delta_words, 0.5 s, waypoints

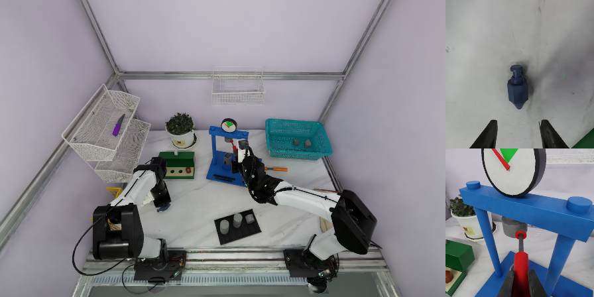R 63 627 491, -29 20 94, 96 1 29, 14. L -267 798 339, -6 100 -2, -46 0 89, 41. Camera 869, 0 77 63, 100 0 0

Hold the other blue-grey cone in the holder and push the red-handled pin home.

R up 1 tipaway 0 close 14 L left 1 down 23 near 2 tipaway 0 open 1
